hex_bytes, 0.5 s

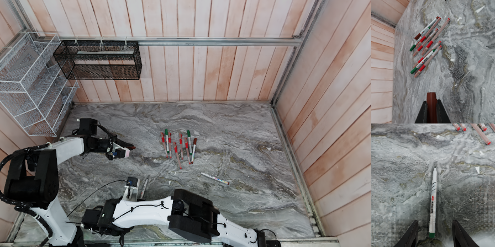R -183 826 299, 12 73 67, 99 -2 -16, 45. L -237 779 513, 81 51 28, -20 70 -69, 12. Camera 878, 0 77 64, 100 0 0

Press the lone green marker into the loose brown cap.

7FC7FF7FC7FB8047FB841800800800800800800FFF
